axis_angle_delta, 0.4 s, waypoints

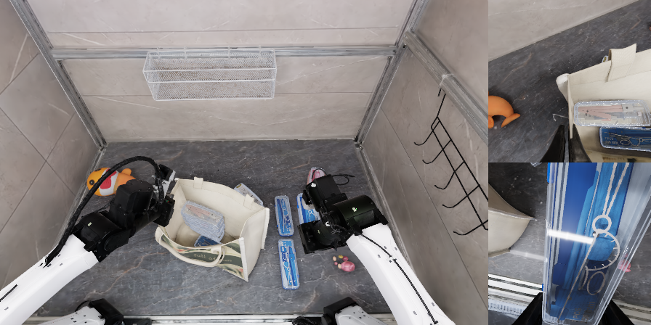R 178 -242 204, 23 7 -97, 21 -98 -2, 55. L 294 153 235, 76 -24 -61, -39 -91 -13, 3. Camera -130 -61 886, 65 0 -76, 0 -100 -1

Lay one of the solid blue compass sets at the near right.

right position: -1.1 -1.3 -4.5; rotation: -0.16 0.98 -0.15 4.1; gripper: 4.7
left position: 0.0 0.0 0.0; rotation: 0.12 -0.24 0.96 0.8; gripper: 0.0
